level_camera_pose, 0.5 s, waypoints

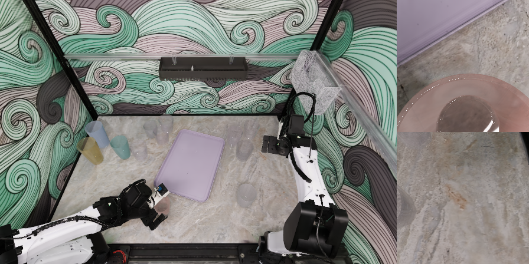R 322 676 489, 12 82 56, 98 -1 -21, 96. L -166 816 292, 44 82 36, 64 0 -77, 96. Camera 877, 0 76 65, 100 1 0
R581669372512582556598499479096 L458704323544582536564500423096

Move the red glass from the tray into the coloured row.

R581669372512582556598499480097 L461704325545581537564499423097
